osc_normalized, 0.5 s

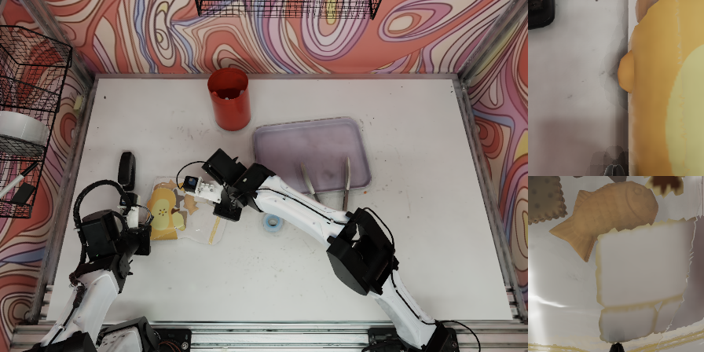R 328 147 27, 9 40 -91, 98 -22 0, 0. L 272 349 17, 60 -1 -80, -7 -100 -4, 0. Camera 34 34 906, 39 0 -92, 0 -100 0

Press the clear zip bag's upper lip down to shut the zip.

[0.002, 0.003, 0.000, -0.002, 0.006, 0.010, 1.00, 0.334, 0.079, -0.002, -0.018, -0.008, -0.010, 1.00]
